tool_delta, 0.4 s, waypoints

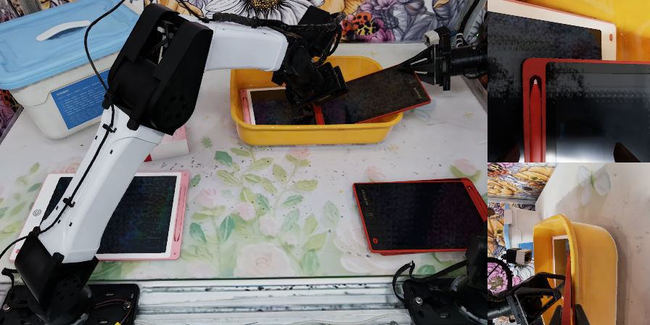R 351 451 680, -88 36 32, 38 93 0, 11. L 176 501 621, 51 79 35, 83 -55 2, 73. Camera 547, -1 75 67, 100 1 0

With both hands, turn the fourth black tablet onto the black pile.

R502507502500501500489 L497491498503498500501
